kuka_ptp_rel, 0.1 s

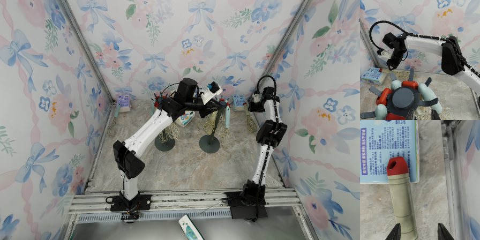R joints -21 149 144 -57 -8 -14, 573 -504 91, 48 -4 -88, -9 -100 -1, 39. L joints -42 108 119 -30 37 12, 319 -125 413, 13 -95 -27, -99 -14 2, 19. Camera -130 79 913, 60 -5 -80, -4 -100 3

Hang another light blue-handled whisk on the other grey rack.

R: PTP_REL {A1 0.02, A2 -0.06, A3 -0.13, A4 0.09, A5 0.01, A6 0.01}
R: GRIP(40.2)
L: PTP_REL {A1 -0.08, A2 -0.10, A3 -0.41, A4 0.16, A5 0.11, A6 -0.15}
L: GRIP(19.1)
